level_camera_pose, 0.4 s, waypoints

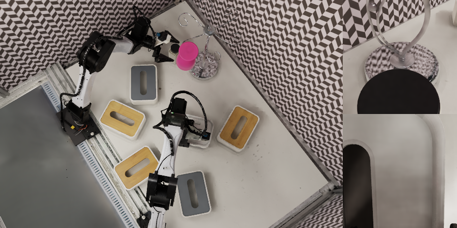R 66 1284 254, 33 94 -6, -23 2 -97, 69. L 9 1302 657, 94 22 -26, -27 0 -96, 93. Camera 1380, 0 96 26, 100 0 0
R516821313533594494477502403069 L502825414594522474473500404093

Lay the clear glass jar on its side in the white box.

R517823312533594492475500403069 L502830414594523475475498403090
